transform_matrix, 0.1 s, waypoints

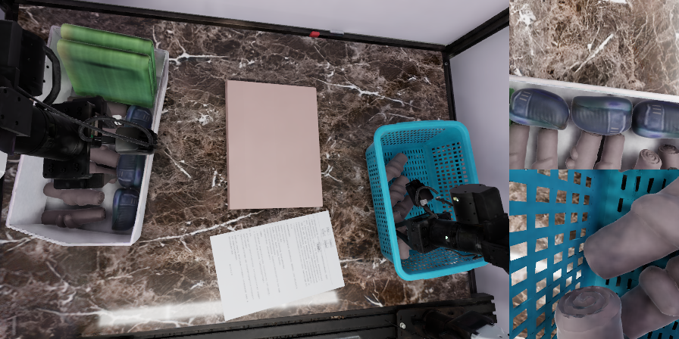R 244 -293 69, 9 20 -98, 22 -96 -18, 34. L 389 327 182, 3 -37 -93, -100 0 -3, 79. Camera 289 202 702, 13 -22 -97, -2 -98 22
right matrix: 0.972 0.217 0.091 0.244 0.195 -0.960 0.199 -0.293 0.130 -0.176 -0.976 0.069; gripper: 0.034
left matrix: -0.009 -1.000 0.028 0.389 -0.927 -0.002 -0.375 0.327 0.375 -0.029 -0.927 0.182; gripper: 0.079

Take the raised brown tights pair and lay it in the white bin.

right matrix: 0.958 0.257 0.128 0.248 0.216 -0.939 0.267 -0.290 0.189 -0.228 -0.955 0.111; gripper: 0.000
left matrix: 0.036 -0.998 0.044 0.381 -0.892 -0.052 -0.450 0.298 0.452 -0.023 -0.892 0.194; gripper: 0.080
